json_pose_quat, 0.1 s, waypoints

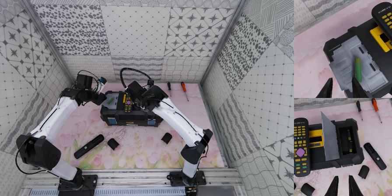R 317 -91 305, 56 -13 -82, -19 -98 3, 16. L 422 188 237, 55 -27 -79, -53 -84 -8, 29. Camera -86 -51 896, 60 -4 -80, -3 -100 2
{"right": {"position": [0.317, -0.091, 0.305], "rotation": [0.042, 0.950, -0.088, 0.296], "gripper": 0.016}, "left": {"position": [0.422, 0.188, 0.237], "rotation": [0.052, 0.905, -0.277, 0.319], "gripper": 0.029}}

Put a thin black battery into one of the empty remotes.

{"right": {"position": [0.337, -0.129, 0.297], "rotation": [0.033, 0.962, -0.099, 0.253]}, "left": {"position": [0.422, 0.187, 0.238], "rotation": [0.052, 0.906, -0.275, 0.319], "gripper": 0.028}}
